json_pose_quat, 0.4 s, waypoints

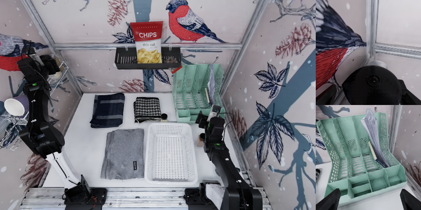R 365 -346 219, 95 -19 -26, -21 -97 -7, 85. L 574 552 421, 94 33 -7, 33 -94 0, 87. Camera -121 -63 896, 63 0 -77, 0 -100 0
{"right": {"position": [0.365, -0.346, 0.219], "rotation": [0.036, 0.787, -0.108, 0.607], "gripper": 0.085}, "left": {"position": [0.574, 0.552, 0.421], "rotation": [0.114, -0.720, -0.124, -0.673], "gripper": 0.087}}

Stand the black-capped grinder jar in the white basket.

{"right": {"position": [0.327, -0.340, 0.208], "rotation": [0.022, 0.900, -0.063, 0.431], "gripper": 0.073}, "left": {"position": [0.575, 0.547, 0.423], "rotation": [0.115, -0.724, -0.127, -0.668], "gripper": 0.073}}
